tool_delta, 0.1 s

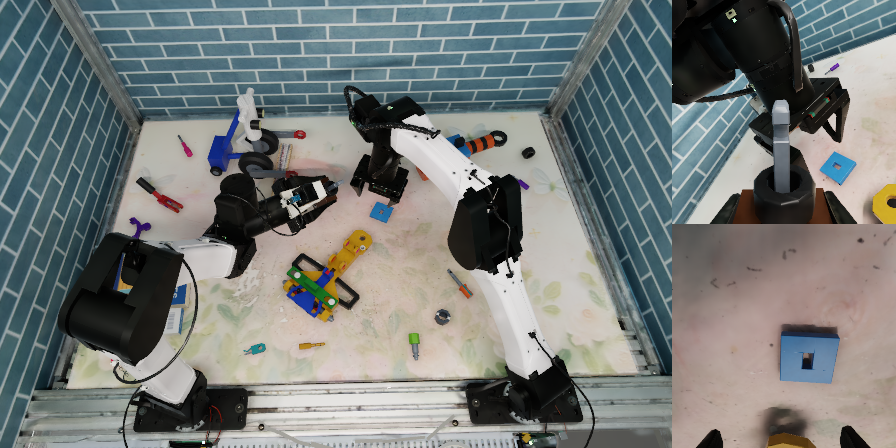R 77 759 522, -8 100 1, 92 8 -39, 66. L -30 663 471, 85 13 51, 39 49 -78, 48. Camera 833, -1 86 51, 100 1 0

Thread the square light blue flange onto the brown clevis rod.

R512518507492503504499 L507495496504501503486
